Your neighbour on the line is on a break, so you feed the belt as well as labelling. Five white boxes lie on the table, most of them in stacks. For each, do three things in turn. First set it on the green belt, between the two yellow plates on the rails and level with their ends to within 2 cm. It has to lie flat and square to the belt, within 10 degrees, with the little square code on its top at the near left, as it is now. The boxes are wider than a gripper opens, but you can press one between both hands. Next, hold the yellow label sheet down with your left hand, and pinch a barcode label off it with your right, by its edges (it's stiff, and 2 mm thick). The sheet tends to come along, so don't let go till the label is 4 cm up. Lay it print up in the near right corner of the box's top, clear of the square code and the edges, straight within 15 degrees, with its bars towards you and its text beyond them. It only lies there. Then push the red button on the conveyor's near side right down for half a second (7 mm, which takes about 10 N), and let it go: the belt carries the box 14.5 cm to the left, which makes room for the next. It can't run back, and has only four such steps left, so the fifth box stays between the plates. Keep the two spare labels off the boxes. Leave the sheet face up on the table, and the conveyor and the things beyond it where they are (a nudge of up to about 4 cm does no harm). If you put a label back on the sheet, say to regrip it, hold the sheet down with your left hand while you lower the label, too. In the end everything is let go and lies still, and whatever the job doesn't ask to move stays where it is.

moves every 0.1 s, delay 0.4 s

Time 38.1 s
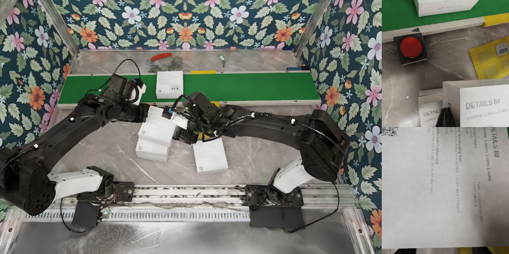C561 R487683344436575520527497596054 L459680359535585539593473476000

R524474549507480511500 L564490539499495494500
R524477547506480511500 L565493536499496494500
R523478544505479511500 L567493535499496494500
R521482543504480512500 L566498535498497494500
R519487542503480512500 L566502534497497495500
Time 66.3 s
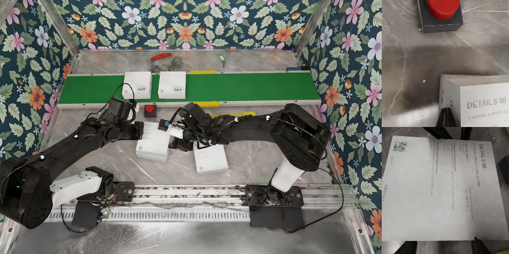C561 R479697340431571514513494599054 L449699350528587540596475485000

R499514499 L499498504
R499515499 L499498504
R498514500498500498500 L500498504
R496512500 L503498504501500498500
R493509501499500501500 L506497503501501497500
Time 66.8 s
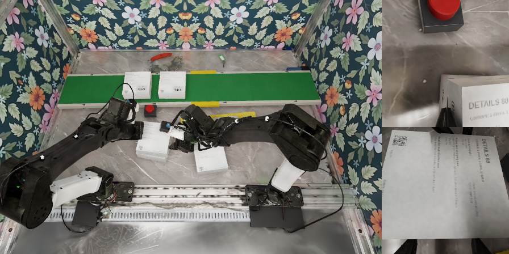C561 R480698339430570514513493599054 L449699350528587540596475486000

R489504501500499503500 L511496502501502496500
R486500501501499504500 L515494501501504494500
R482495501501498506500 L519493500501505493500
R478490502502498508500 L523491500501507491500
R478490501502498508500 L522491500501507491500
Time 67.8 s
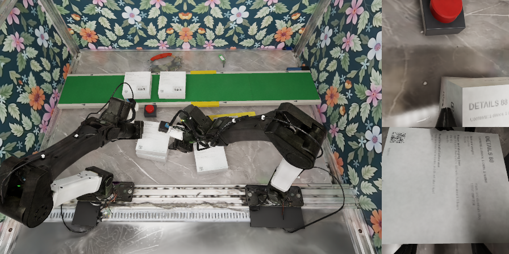C561 R479699340431571514513494599054 L449700351528587541596475487000

R479490501502498509500 L522490500501507491500
R479490501502498509500 L522490500501507491500
R481478501502498508500 L524484501501507491500
R483467502502497508500 L526477501501507491500
R491460504502497508500 L533469504502507491500
R498454507503497510500 L539465506502506491500
R508455511504496511500 L549467510501505492500
R515459513504493511500 L555473511500503492500
R524469516504490511500 L564482512499502492500
R531475518504488511500 L570487513499501491500
R535481521505488512500 L575490518499500491500
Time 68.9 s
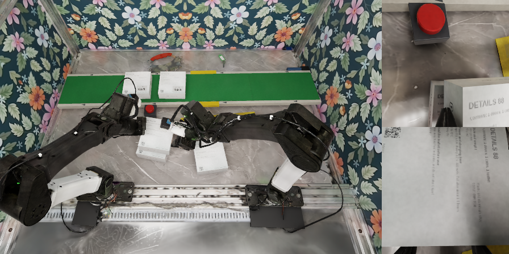C561 R483695341434573514516495599054 L454693353530585542595474486000

R536483523505487512500 L577490522500499490500
R534484527506486512500 L576489526501498490500
R533486530505485511500 L575490528501498490500
R528486534505485511500 L571490532501499491500
R524488537503484510500 L568490536501499491500
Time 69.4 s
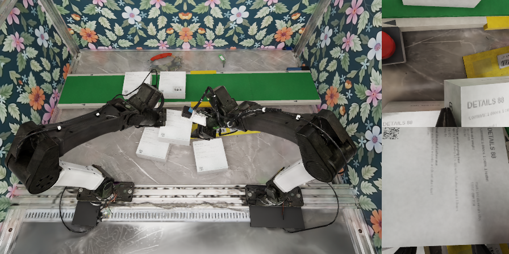C561 R503691349434574512514497599054 L473690360528586542596475487000

R518490539502484511500 L564491538501500492500
R515492539501484511500 L561493538501501492500
R508494540500485512500 L556495539500502493500
R502495541498485513500 L551497541499502493500
R491498543497486513500 L542501544499503493500
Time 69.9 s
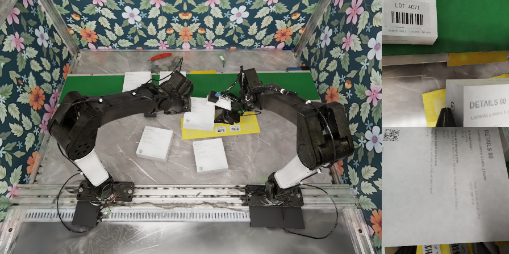C561 R524690366433574511511495599054 L493690375527585545596473494000

R482502543496487513500 L536505544498504494500
R471507538495489514500 L526512541498506494500
R465511533494491514500 L522515538497509495500
R460511523493492514500 L519517529497510494500
R458511517492493513500 L518516523497511495500
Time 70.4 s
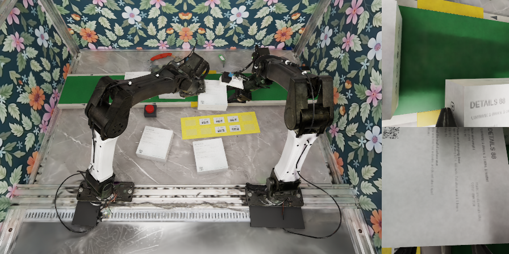C561 R536691390434575508503491600054 L505691398524584549596472501000

R459511504492493512500 L519515510497511495500
R462511496491493512500 L523513502498511495500
R467514487490494512500 L528514494498511495500
R470516484490494512500 L531515492499510494500
R471517483491494511500 L532515492499510493500
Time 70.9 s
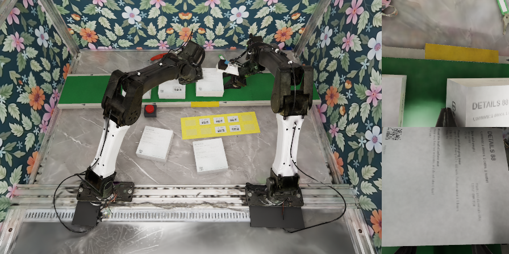C561 R534696411433573509499487599054 L502696417523584550596472504000

R471517482491494511500 L532515492500510493500
R471515482491495511500 L532513491500509493500
R472515482491495511500 L532511491500509493500
R472514481491494511500 L533509490499509493500
R472513481491494511500 L533509489499509493500
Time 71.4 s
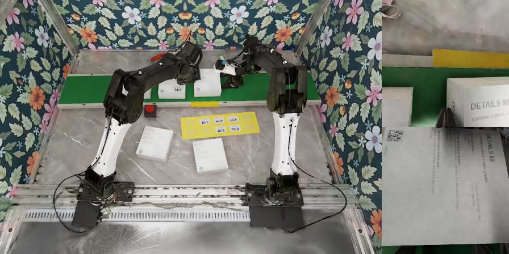C561 R532700413432573507498489599054 L501701419522585548596473503000

R472513481491494511500 L533509489499509493500
R472513481491494511500 L533508489499509493500
R472513481491494511500 L533508489499509494500
R472513481491494511500 L533508489499509494500
R484506489496497506500 L509502499500503497500
R496498498500499500500 L485496508501496501500
R499495498 L485491507501496501500
R503493497499500499500 L489486505502497501500
R509487496496500500500 L493477500500500501500
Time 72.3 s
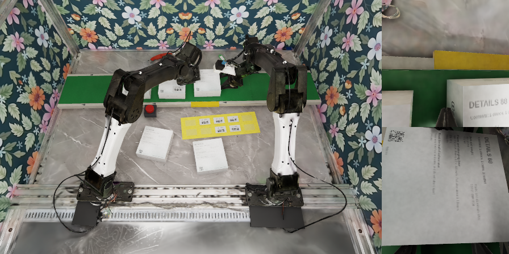C561 R532700413432573508499488599054 L500702419523584549596473503000

R516484494493500501500 L495466496499501502500
R521480493490499502500 L494456494498502502500
R526484491487499504500 L493450492497503502500
R522495475484499504500 L492455477496503503500
R515507459482498504500 L492460464497503503500
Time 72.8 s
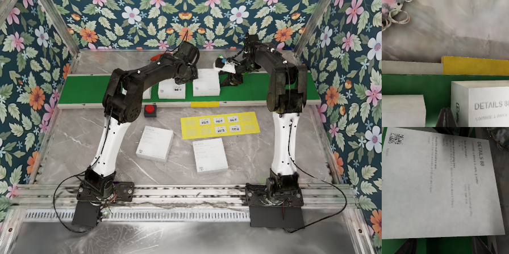C561 R532696416432573510498484599054 L498701421521585549596473505000

R510518435482497500500 L493476439493506505500
R509511424488497497500 L494490422491509508500
R511506418494496491496 L500507408484515513500
R514508423499496485495 L502516404480520516500
R515522426499495480491 L500525406477523519500
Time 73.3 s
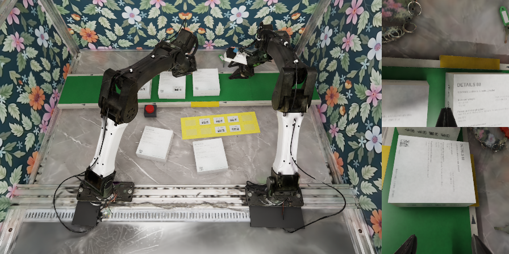C561 R541689414432573508500489599054 L495687417521586547596474505000

R514535425497495478494 L496533404474524521500
R512541433496496479493 L495535415477521519500
R512542441496497482500 L496535426480518516500
R509537459497499487500 L496531447487512511500
R506533470497501492500 L496527463491507507500
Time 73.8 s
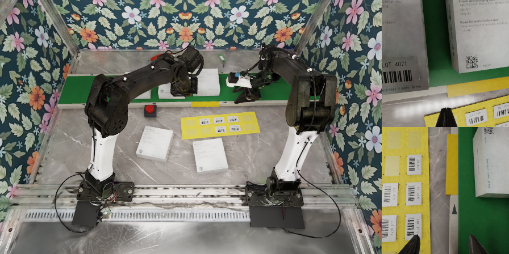C561 R544691382442582500495497600047 L496691386514596526599489490000

R503528481498502496500 L497524476495504505500
R500524485497502498500 L500521484497502503500
R500517489497501499500 L501515489498502502500
R499511490496501499500 L500511490498501502500
R500509488495501499500 L498509491497501503500
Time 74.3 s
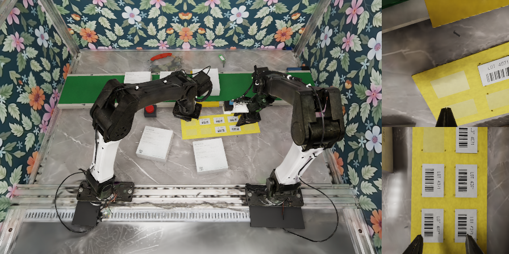C561 R546703364457590496490499600042 L495703365502600507597500474000

R501510485494501499500 L496509490496501504500
R502510484493501498500 L496508489496501504500
R502509484493501498500 L496508489496501504500
R501507486494501499500 L496507490496501504500
R501505489495500499500 L495506491497501503500
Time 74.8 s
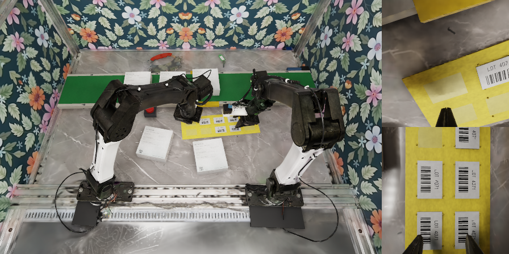C561 R546706365457590500491496599042 L497705364504600508596499473000

R501504492496500499500 L495504494498501503500
R501502495 L496501497
R500501497
hold
hold
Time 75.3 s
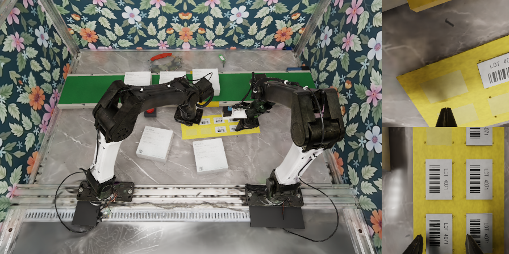C561 R546707361458591496492500600042 L496707362502600506596500472000

L501499501
L501499501
L501499502
L501499502
L501499502
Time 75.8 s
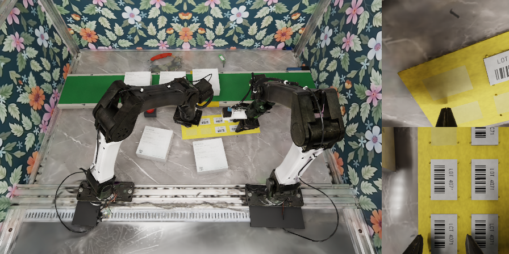C561 R546708360459591495491502600042 L495707361500600505596501472000

L501499502
L501499502
L501499502
L501499502
L501499502
L501499502
L501499502
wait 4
R500502501 L500505500
R499504501 L500510500
R498506500 L499513499
R498506501 L499515499
R498507501 L497514497
R498507501 L495514496498499501500
R499506501 L495511495
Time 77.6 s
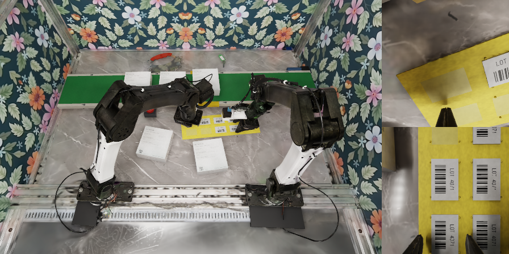C561 R546708360459591494491503600042 L496708362500600505596501472000

R499506501 L496508496
R500505501 L496507496
R500505500 L495507496
R501503500 L496507496
R501502500 L496507496
